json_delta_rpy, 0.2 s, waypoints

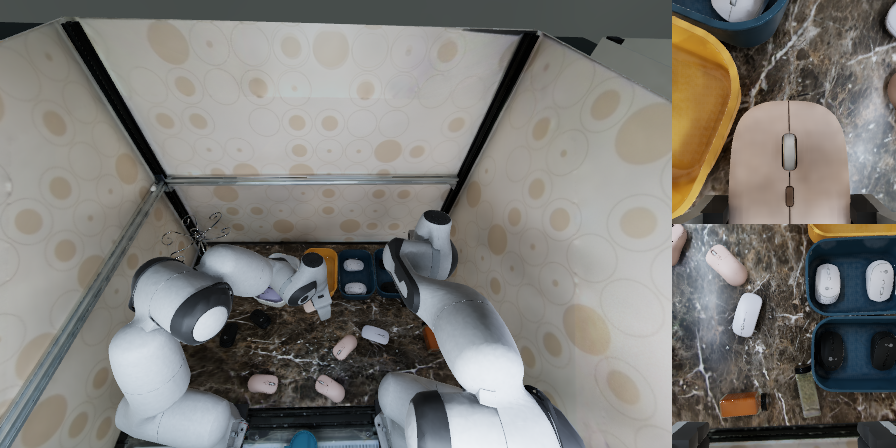R 375 -352 336, -1 -3 -100, 100 -5 -1, 77. L 382 -16 117, -4 -3 -100, -93 -36 5, 55. Camera -91 -49 1128, 66 -4 -75, -3 -100 3

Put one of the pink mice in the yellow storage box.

{"right": {"position": {"x": -11.8, "y": -1.5, "z": 13.0}, "rotation": {"roll": 2.1, "pitch": -0.5, "yaw": 1.6}, "grip": 1.00}, "left": {"position": {"x": 27.1, "y": -2.3, "z": 5.0}, "rotation": {"roll": -0.6, "pitch": 3.0, "yaw": -6.6}, "grip": 0.18}}
